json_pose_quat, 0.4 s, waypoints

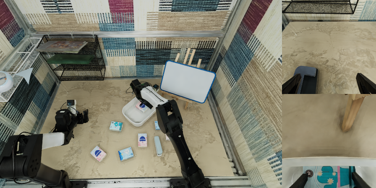R 501 -133 26, 34 -35 -87, -70 -71 2, 63. L 399 310 91, 89 0 -45, -1 -100 -1, 93. Camera -107 -63 886, 62 -1 -78, -2 -100 -1
{"right": {"position": [0.501, -0.133, 0.026], "rotation": [0.104, 0.896, -0.364, 0.231], "gripper": 0.063}, "left": {"position": [0.399, 0.310, 0.091], "rotation": [0.003, -0.851, 0.005, -0.525], "gripper": 0.093}}

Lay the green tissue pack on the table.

{"right": {"position": [0.478, -0.112, 0.130], "rotation": [0.053, 0.907, -0.312, 0.278], "gripper": 0.022}, "left": {"position": [0.399, 0.310, 0.092]}}
